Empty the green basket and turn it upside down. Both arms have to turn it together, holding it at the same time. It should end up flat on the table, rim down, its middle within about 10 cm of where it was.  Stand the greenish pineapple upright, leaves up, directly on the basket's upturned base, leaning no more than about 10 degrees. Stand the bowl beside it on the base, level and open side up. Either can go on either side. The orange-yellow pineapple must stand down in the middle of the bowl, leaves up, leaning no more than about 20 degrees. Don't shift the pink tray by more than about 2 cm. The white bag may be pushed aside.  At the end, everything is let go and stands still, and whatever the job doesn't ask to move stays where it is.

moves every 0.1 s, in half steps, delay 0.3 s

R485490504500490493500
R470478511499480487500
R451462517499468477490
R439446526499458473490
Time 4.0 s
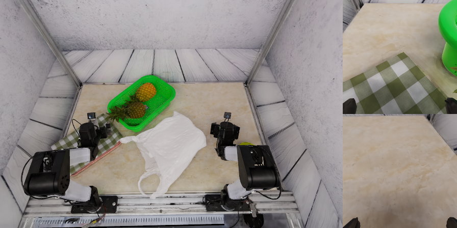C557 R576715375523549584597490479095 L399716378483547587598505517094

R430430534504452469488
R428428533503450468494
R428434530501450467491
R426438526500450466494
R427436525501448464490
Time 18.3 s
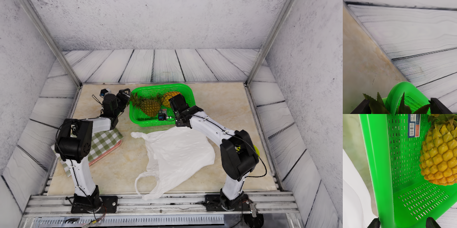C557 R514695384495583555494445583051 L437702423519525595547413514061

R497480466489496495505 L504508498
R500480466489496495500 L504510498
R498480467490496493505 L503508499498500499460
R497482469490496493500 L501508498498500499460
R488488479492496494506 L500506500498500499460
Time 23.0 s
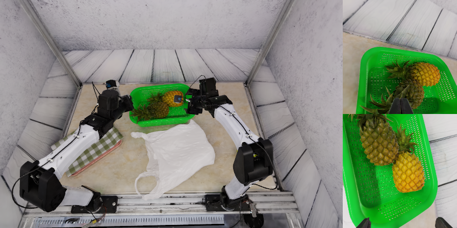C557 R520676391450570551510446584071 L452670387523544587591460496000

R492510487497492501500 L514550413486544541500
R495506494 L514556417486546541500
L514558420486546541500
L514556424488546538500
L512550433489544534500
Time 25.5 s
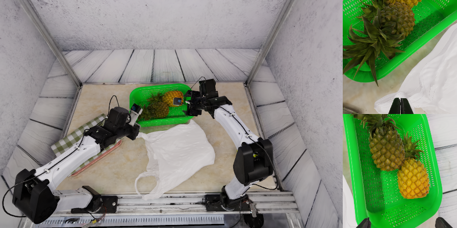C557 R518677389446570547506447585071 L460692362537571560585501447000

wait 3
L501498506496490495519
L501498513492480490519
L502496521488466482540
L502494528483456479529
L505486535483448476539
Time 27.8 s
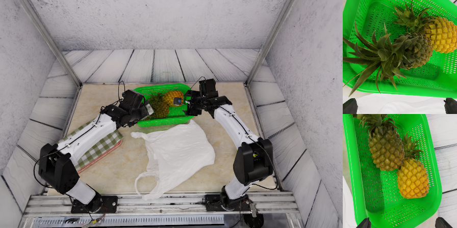C557 R518677389446570547506447584071 L466689377519579558582455534092

L479506520474440482500
L479508520474440482500
L480510518474440482500
L483512515472440481500
L484512513472442481500
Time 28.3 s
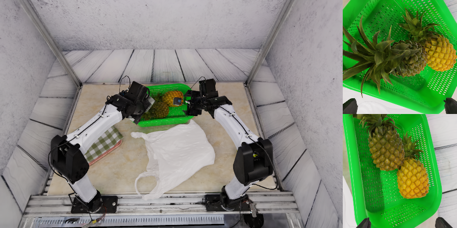C557 R518677389446570547506447584071 L469687383514583553557449565092

L484512513470442479500
L485522511469444481500
L485532511467448484500
L482556505467458492500
L481572504468468497500
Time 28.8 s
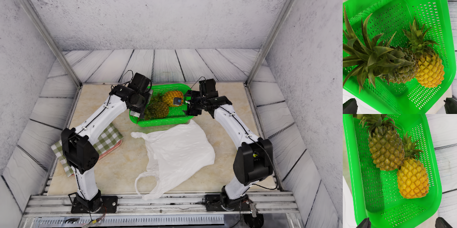C557 R518677389446570547506447584071 L470686388511587548529451582092

L480582498470476501500
L482580502473480503500
L483568503478484504500
L483558503481486504500
L483552503482488505500
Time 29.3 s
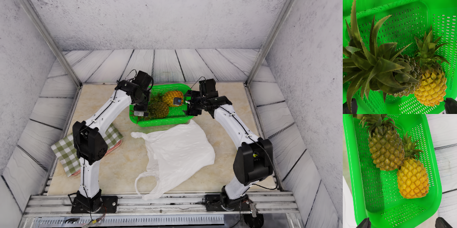C557 R518677389446570547506447584071 L469695392509592537509462592092

L482548502482488505500
L481548506485490507500
L478550507489490509500
L476546513494494513500
L475542522500496514500
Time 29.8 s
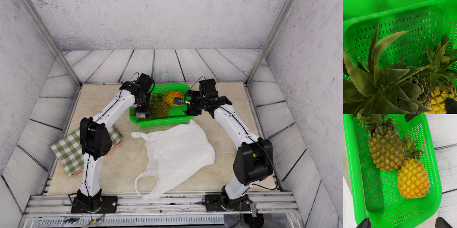C557 R518677389446570547506447584071 L469705394507595531505469595092

L468538532504496519500
L463532540505498525500
L460528543505498525500
L460520540505498525500
L457516531502498526500
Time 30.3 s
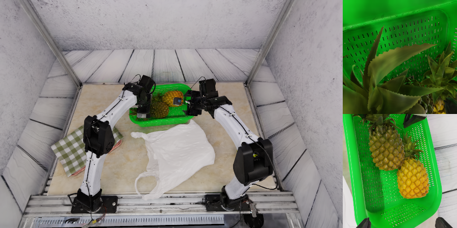C557 R518677389446570547506447584071 L468711398504595531505468595092

L457514519501496523500
L458516512498496523500
L457518509497496522500
L458518515497496522500
L458520515497496522500
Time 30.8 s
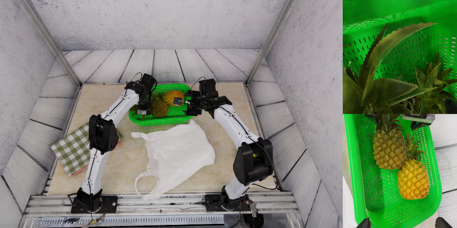C557 R518677389446570547506447584071 L466712405499593537508463593092

L456520514497496522500
L457520506495494521500
L457520502495494518500
L460518499495494518500
L463520497493494517500
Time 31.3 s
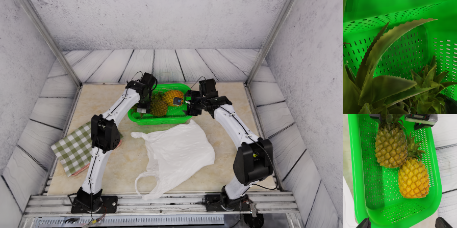C557 R518677389446570547506447584071 L465712409495592539511461592092

L463520497493494517500
L463520497494494515500
L467518494493496514500
L475512495495498511500
L487508494495498507500
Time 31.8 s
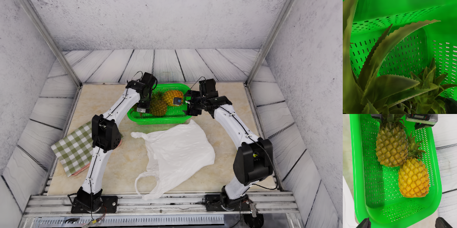C557 R518677389446570547506447584071 L464713410492592540511461592092

L498502496
L504498498
L506496499
L506496502
L506496502
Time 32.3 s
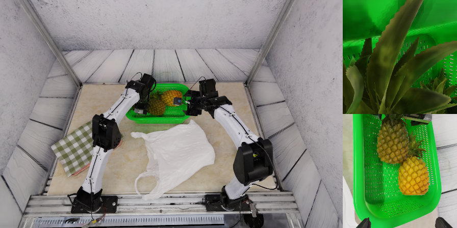C557 R518677389446570547506447584071 L459715409486592536512465593092

L507496500
L507496500
L506496502
L506496502
L506496502
L504498501
L504500501
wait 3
L497496498501496496500
L492494494502492494500
L487492491502488494500
L485486490502490494500
L485466494506488492500
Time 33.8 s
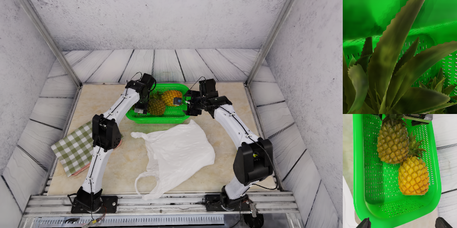C557 R518677389446570547506447584071 L459715409486592537510464593092

L483456496508488491500
L480454494508486491500
L486460493507488493500
L489466495505492493500
L492472497503496495500
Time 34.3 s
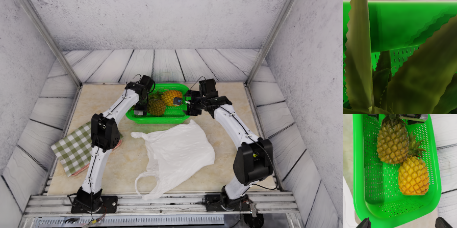C557 R518677389446570547506447584071 L457717408486593535505465594092

L492474497503498495460
L492474497504498498460
L492474497504498498460
L491478496503498499460
L493484495503498499460
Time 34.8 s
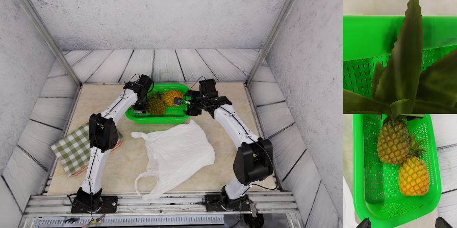C557 R518677389446570547506447584071 L457716408487593536501464593054

L497490498503498499474
L499490504503500499486
L501490506503500499487
L501492506503500499487
L501492506503500499487
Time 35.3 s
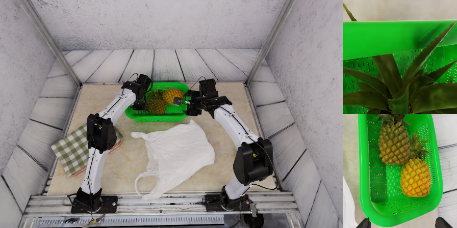C557 R518677389446570547506447584071 L456714406487593535500464593014

L501492506
L501492506
L501494506
hold
hold
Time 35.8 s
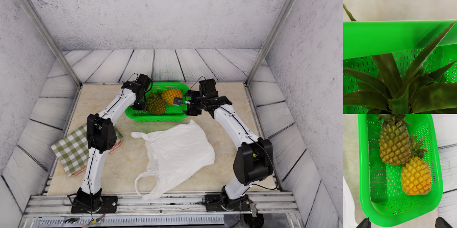C557 R518677389446570547506447584071 L456713407487592536500464593014

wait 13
L501492498506502502490
L499480497509504504490
L498454492521508508490
L495422487532514513490
L496396485541518518490
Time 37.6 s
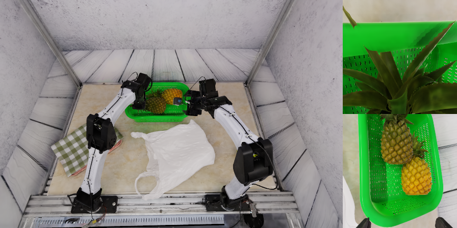C557 R518677389446570547506447584071 L455713407487592537500462593014

L498380492547520520490
L504380498547522523490
L503392495545522526490
L501426498532516520490
L501426498531518522490
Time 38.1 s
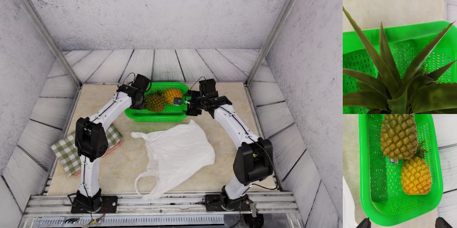C557 R518677389446570547506447584071 L455700405484582554511447584014

L503418499535520524490
L502432497527518521490
R484494523501502498500 L507418497530520521490
R467488548502504494500 L509410504533520523490
R465486551502506494500 L506426502527518521490
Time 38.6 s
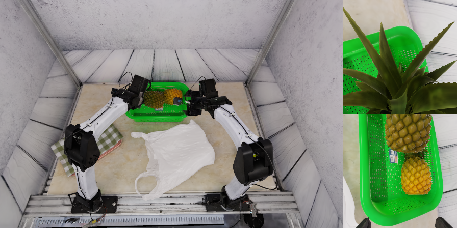C557 R518677389446570547506447584071 L455685404482567572529433569014

R457492551500508490500 L490432508525516520490
R458498546496510488500 L471438517522516520490
R452498559496512488500 L455442520520516521490
R465506544495510489500 L459450520519512515490
R463518535495512487500 L450460523514510512490
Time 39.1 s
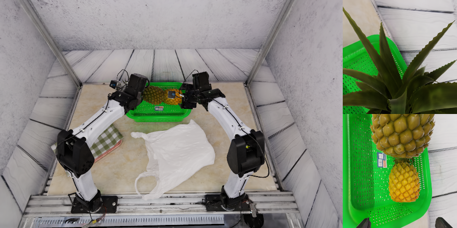C557 R510673400449569551504443582071 L455673406485554583544429555014

R457526534496514485500 L447470527510512510490
R442524542500516483500 L435478530506512509490
R452526530497514486500 L447482524505510506490
R457542516499516484500 L450482523505512506490
R461554507501518484500 L452480527507514507490
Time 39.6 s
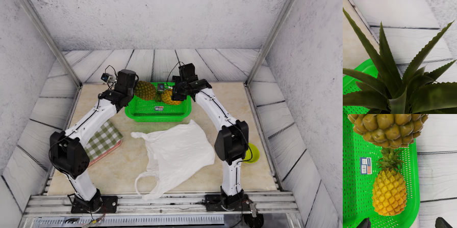C557 R501672409456571555503440580071 L444668411482548586551430550014

R451562507505520482500 L443478533507514507490
R457548506506516487500 L455478527508510506490
R463556511507514490500 L452478530508510506490
R477554516509514494500 L459478535508512506490
R480558518511514495500 L459478538508514506490
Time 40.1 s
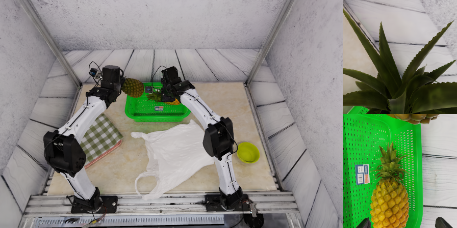C557 R489681411466575557500439579071 L429667416480548585555433550014

R483566515506514495500 L458482539508512506490
R483554507505510496500 L477494533507510505490
R485542511504508498500 L489498529505512503490
R491532516503506499500 L496496527506512502490
R494530520502506501500 L493492527506510502490
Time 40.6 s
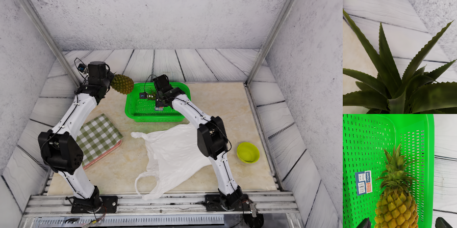C557 R484690412473574562500436577071 L416664420479546586558435549014

R495528518502506501500 L490490525506508502490
R495518518503506502500 L490492525506508502490
R495510518505506503500 L492496521506508502490
R494508520504504505500 L495500521504508501490
R494512520504504505500 L494498523506508502490
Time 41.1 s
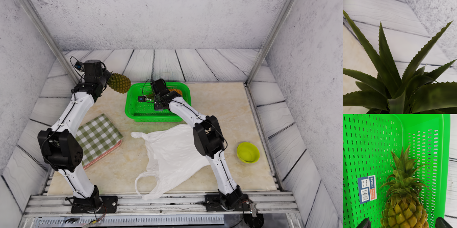C557 R482697413475575561499436577071 L413664423480546587560436548014

R496510517502504504500 L500496522507506500490
R496508509 L502496518507506500490
R497502508 L507494517507506500490
R497498508 L507494517507506500490
R499500509 L507494517506506499490
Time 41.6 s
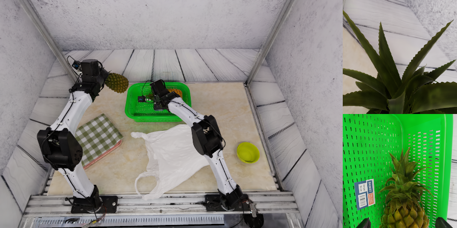C557 R481700415475574562500436577071 L410664424480546587561437548014

R497500508 L507494517506506499490
R498502506 L507494515506506499490
R501504503 L504496508
L502496504
hold
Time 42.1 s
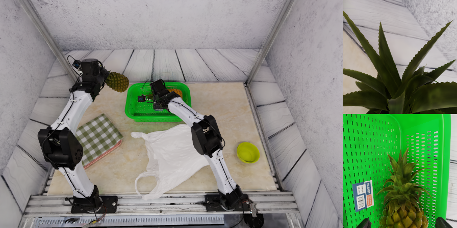C557 R481699416474573563501435576071 L411664425481545587562436546014

hold
L498504499
L498506499
L498506499
L499504497
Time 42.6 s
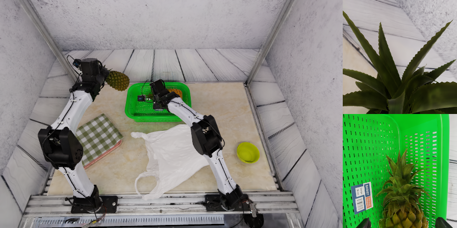C557 R480699416474573563502435576071 L411663426483543589563435543014

L499504497
L499506497
L499504497
L499504497
L501504498
L501504498
L499504497
L501504498
L501504498
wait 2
